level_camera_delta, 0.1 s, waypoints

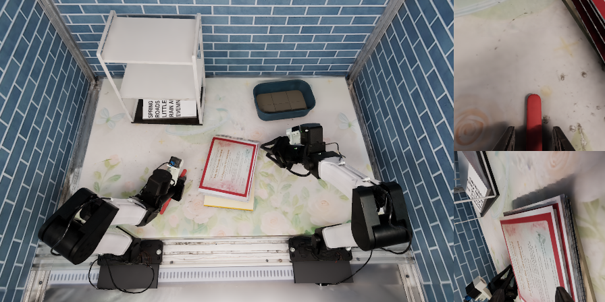R 156 852 446, -70 59 40, 50 81 -31, 42. L -156 945 379, 31 64 70, 92 -1 -40, 33. Camera 963, 2 89 46, 100 -2 0

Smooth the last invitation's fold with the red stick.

R517484479502478502509 L498504497500500501501
